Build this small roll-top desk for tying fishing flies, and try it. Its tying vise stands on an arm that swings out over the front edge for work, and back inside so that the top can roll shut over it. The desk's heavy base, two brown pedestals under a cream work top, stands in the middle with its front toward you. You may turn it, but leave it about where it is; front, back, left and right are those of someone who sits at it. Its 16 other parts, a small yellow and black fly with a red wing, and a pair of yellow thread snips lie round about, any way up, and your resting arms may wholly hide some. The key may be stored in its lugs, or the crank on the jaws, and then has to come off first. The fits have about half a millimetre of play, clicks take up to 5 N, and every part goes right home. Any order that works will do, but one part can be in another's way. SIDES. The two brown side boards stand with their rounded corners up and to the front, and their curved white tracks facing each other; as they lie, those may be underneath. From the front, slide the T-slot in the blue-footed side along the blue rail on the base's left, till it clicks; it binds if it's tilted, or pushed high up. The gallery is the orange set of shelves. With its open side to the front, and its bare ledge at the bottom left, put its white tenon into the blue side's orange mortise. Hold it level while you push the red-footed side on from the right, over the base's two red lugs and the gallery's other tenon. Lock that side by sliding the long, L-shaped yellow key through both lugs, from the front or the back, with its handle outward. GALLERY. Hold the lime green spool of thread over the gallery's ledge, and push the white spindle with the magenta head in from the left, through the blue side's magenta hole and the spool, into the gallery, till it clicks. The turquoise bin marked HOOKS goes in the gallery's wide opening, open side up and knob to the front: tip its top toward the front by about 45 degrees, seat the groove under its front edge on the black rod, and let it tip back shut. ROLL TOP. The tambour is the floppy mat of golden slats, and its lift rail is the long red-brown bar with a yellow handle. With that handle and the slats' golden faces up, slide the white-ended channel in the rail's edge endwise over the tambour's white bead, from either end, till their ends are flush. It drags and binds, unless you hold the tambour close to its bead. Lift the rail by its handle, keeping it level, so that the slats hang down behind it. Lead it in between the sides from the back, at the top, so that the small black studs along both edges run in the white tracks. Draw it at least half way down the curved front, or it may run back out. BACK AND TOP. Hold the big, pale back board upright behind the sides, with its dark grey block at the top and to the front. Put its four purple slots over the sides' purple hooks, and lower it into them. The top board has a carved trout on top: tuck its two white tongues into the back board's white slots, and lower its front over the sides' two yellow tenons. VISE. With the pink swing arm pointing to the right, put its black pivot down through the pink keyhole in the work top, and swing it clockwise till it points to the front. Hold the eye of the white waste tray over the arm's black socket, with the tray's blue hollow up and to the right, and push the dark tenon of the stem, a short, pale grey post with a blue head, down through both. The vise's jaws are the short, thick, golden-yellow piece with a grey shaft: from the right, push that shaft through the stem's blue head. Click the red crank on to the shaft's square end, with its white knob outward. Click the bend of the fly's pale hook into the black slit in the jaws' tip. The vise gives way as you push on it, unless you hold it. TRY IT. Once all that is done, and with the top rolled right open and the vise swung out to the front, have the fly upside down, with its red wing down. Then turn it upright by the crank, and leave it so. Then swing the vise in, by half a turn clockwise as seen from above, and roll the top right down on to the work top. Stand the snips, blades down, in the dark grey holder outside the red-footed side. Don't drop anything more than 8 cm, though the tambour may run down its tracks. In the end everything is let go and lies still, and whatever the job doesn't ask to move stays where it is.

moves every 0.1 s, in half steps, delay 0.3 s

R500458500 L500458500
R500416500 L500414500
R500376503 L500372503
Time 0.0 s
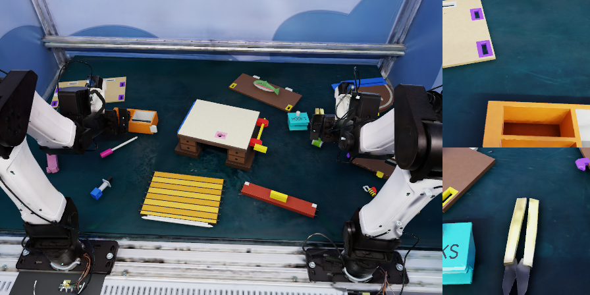C548 R581658417494555583600506504096 L427657424507545589600500492097

R500354506 L500352506
R498370493492500500500 L502370491489500501500
R493390481477500501500 L505394477472498501500
R490394469465502500500 L505400464456496501500
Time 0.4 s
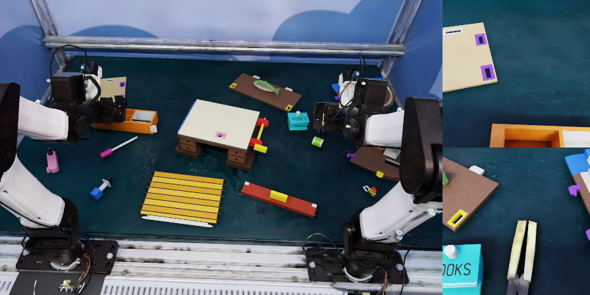C548 R581644418494552585600506504096 L427642425507541591600500492097

R490392464459504501500 L505398456448494501500
R488392454455504499500 L507402444442494502500
R487404448449506500500 L507414436438492503500
R490432448448508498500 L504448436435492503500
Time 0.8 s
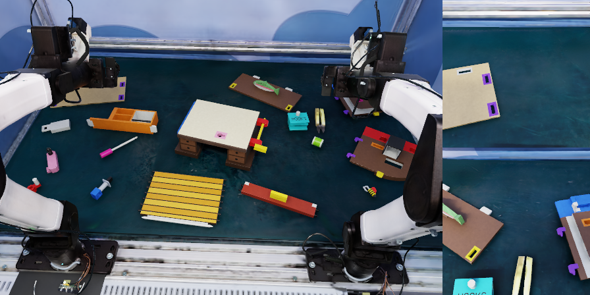C548 R581620420494554584600505503096 L427617426507545589600500492097

R492452447449508500500 L500474438438492503500
R494472446455506499500 L497492441446492503500
R498478452462506501500 L497496446455494502500
R497486459467504500500 L499496456463496502500
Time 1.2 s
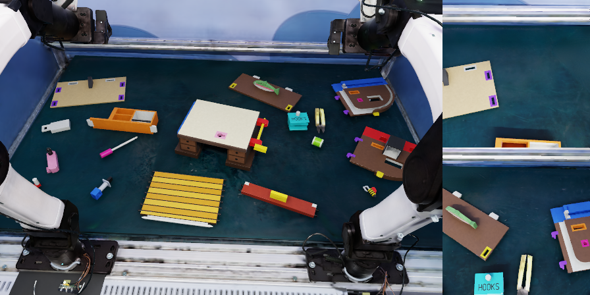C548 R579597418496564576600504502096 L429594423505560580600500494097

R495490466475504501500 L500496465472496501500
R496494472480504501500 L500498470479496502500
R496496475484502499500 L502500474483496501500
R496496480490502499500 L500500482487498502500
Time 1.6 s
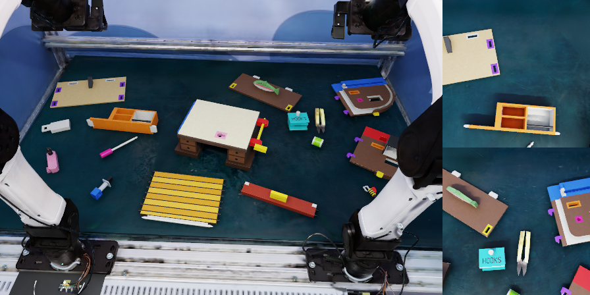C548 R578590415498574567600504499096 L429590418503573569600500496097

R496498486493502499500 L499502489492498500500
R498500490 L500504492494498500500
R498498493 L498502493
R497496494 L498502496
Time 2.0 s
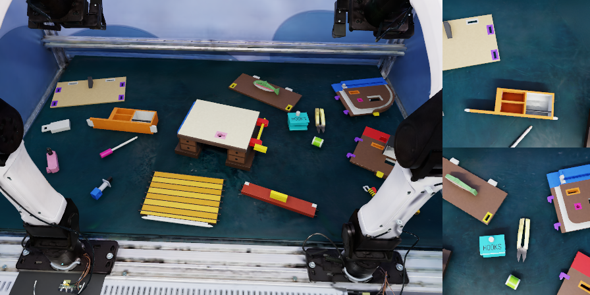C548 R578590412498578562600504498096 L429589416502577564600500496097

R498494496
R497496497
hold
hold
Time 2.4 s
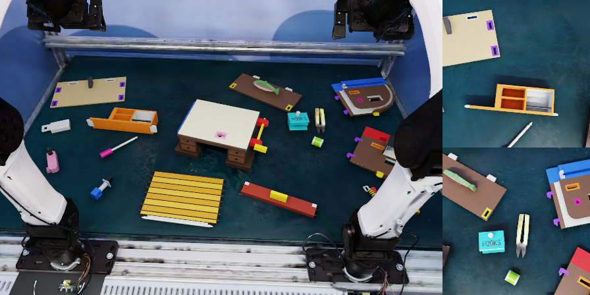C548 R578590411499579561600503498096 L429589415502578563600500496097

hold
hold
hold
hold
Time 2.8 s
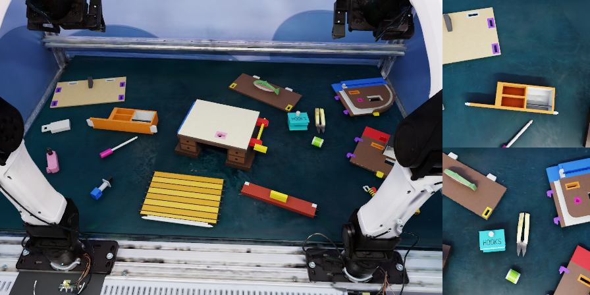C548 R578590411499580560600503497096 L429589415502578562600500497097

R517506478499514507500 L483508480498486496500
R537516456499530513500 L465516458497470489500
R536516454498528511500 L464518457497472489500
R544514443499536516500 L453514444499464486500
R547514440501540517500 L447512439501458484500
R539520451498534514500 L458514451498466487500
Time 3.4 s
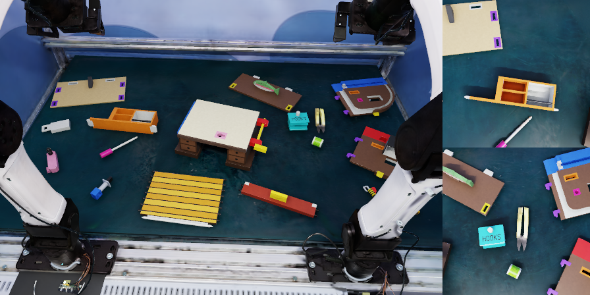C548 R580592408500581559599506491096 L427592412500580560600497503097

R540522447498536514500 L455514448499464486500
R541524443498540517500 L452522443498460485500
R537526450496532513500 L461524451496468486500
R540522444498536514500 L460520445498464485500
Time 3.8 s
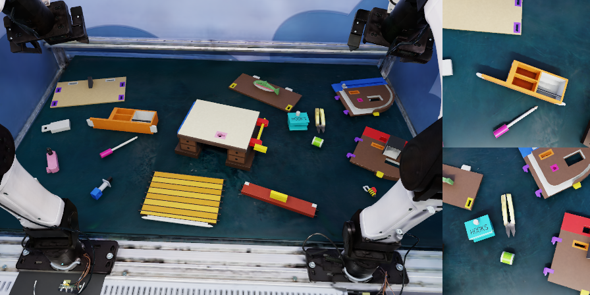C548 R586593400505581558596513473096 L420593404495581559597491521097

R541526440498538517500 L456522441496462483500
R533526449497532516500 L465524449495468485500
R533528443495532517500 L465524444496466483500
R534528439495536520500 L464528438496464480500
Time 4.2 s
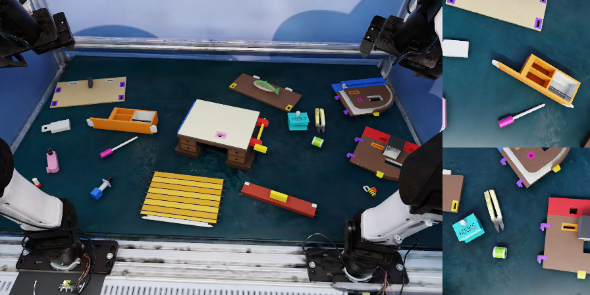C548 R593596393511582556588518456096 L413596397489582556591486539097

R527530446495530517500 L469526448496470483500
R525530442497532519500 L469526442495468482500
R525532439497532521500 L470528441496468480500
R523528448497528519500 L475528447495472482500
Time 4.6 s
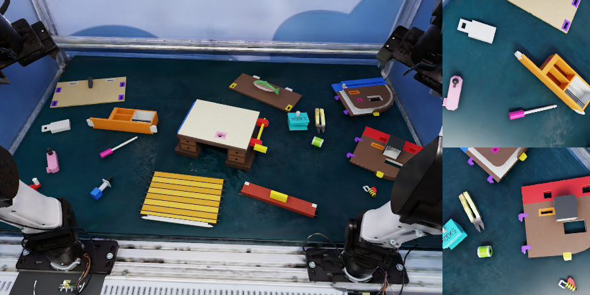C548 R601599383517584551574523437096 L404600388482584551578480559097

R519528449495526517500 L478526447496474483500
R513528455497522519500 L482524454496478483500
R517530454497524519500 L481526453496476483500
R511526461497518516500 L488524460496482486500
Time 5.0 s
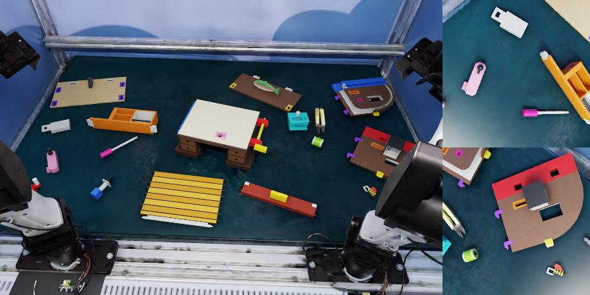C548 R606601376520585548562527427096 L399602381480586548568477570097

R503522470499512513500 L495522466498486487500
R500520473499510513500 L497518470499488489500
R500518473499510510500 L497516473498490490500
R499516477499508510500 L500516476498490490500
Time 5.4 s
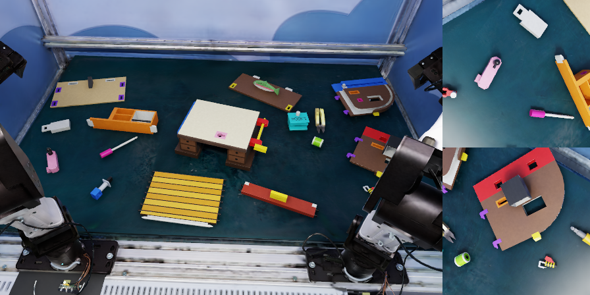C548 R610604370521587544551529419096 L395604375479587544557475578097

R498518479499508510500 L502516477498492490500
R498518479499508510500 L502518477498492490500
R498518479499508510500 L500516476498492490500
R496516483499504510500 L503514481498494493500
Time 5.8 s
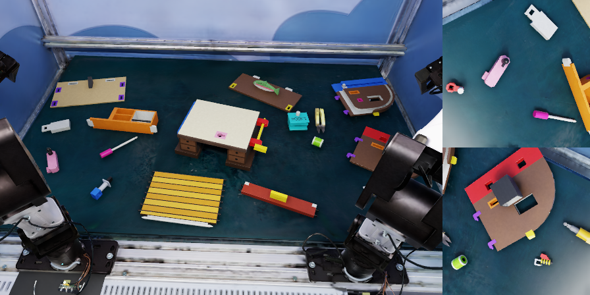C548 R612605367521588543545531416096 L392605372479588542551473582097

R492514488499502507500 L508512485500498494500
R488514492499500507500 L509512490
R490514493 L511512491
R490512493 L511510491
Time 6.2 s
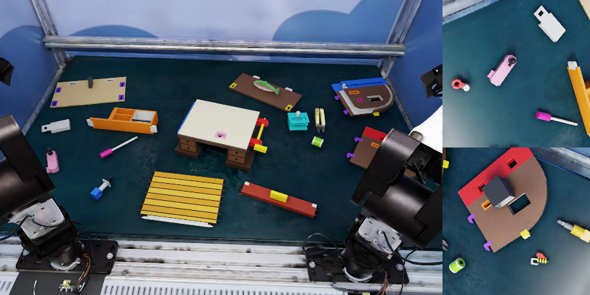C548 R614606365521588542540531414096 L391606370479589540546473584097

R488512495 L511508491
R491510495 L507506493
R494506495 L504504496
R497502497 L503504497
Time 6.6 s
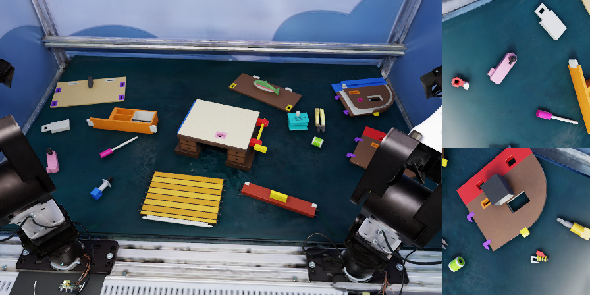C548 R613606365520589541539531414096 L392607370479589540546473584097

hold
hold
hold
hold
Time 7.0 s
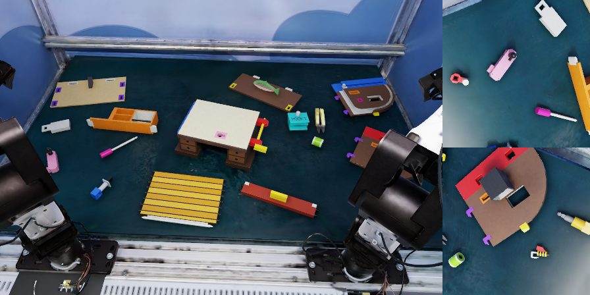C548 R612607364519589541539532414096 L392608369480589541545472585097

R477502514497482497500 L525502511497516503500
R452502527496466496500 L552502523494534503500
R431504532494452495500 L572504528493546505500
R426506525493450493500 L576504523493550507500
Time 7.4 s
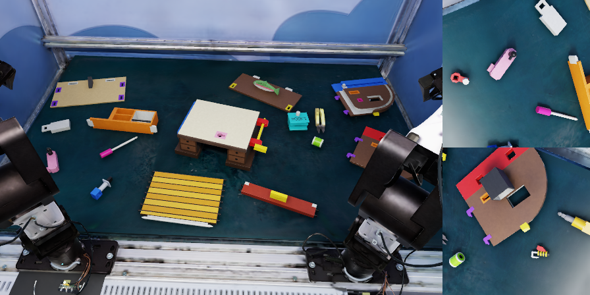C548 R612607364518589542539532414096 L392608369481589541546472584097

R429506516492452490500 L570504515495548509500
R430506512492452490500 L570504509493546510500
R431506508492452488500 L568506505493546510500
R432506503492452488500 L568506502492548512500
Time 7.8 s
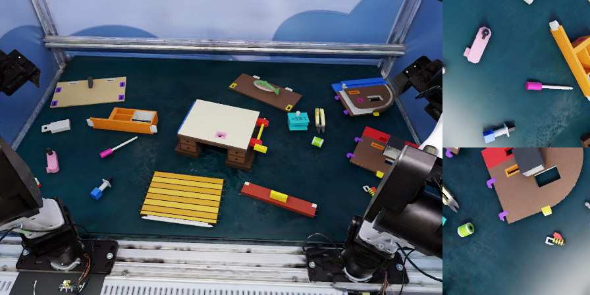C548 R601608370508590544560531426096 L404608374491590543566473570097

R433506499492452488500 L568506497494548513500
R437506495495454488500 L566506492496548513500
R437506489495454488500 L565504488496546513500
R437506486496454486500 L563504484496546513500
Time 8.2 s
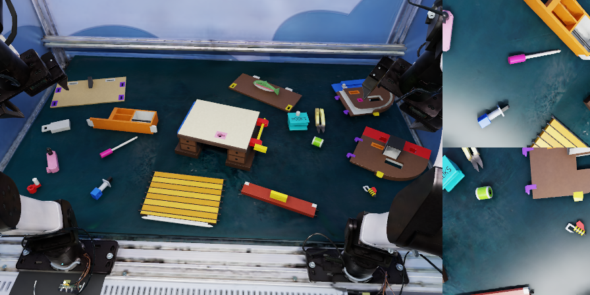C548 R587608372498591543580527446096 L417609376500591542584477550097

R440504483496454486500 L560504481496546513500
R442506480498454485500 L557504479498546514500
R468504485498470487500 L535502486501530511500
R472504483499472489500 L529502483501528511500
